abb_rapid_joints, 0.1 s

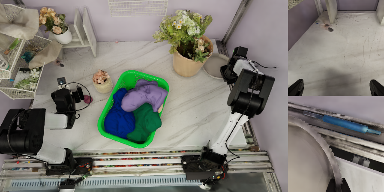R joints -23 120 86 -32 5 51, 442 -503 40, 32 -24 -92, -93 -28 -25, 8. L joints -1 90 18 49 -20 0, 365 354 78, 86 32 -39, 30 -95 -12, 91. Camera -99 -29 859, 47 -1 -88, -2 -100 0
T_ROB_R: MoveAbsJ [-23.5,120.2,85.7,-31.9,5.0,50.9], vmax, fine, tool0;
T_ROB_R: g_MoveTo 8.4;
T_ROB_L: MoveAbsJ [-1.2,90.1,17.9,49.1,-19.5,0.1], vmax, fine, tool0;
T_ROB_L: g_MoveTo 91.0;

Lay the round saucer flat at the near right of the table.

T_ROB_R: MoveAbsJ [-25.5,112.8,76.1,-28.1,2.4,46.7], vmax, fine, tool0;
T_ROB_R: g_MoveTo 0.0;
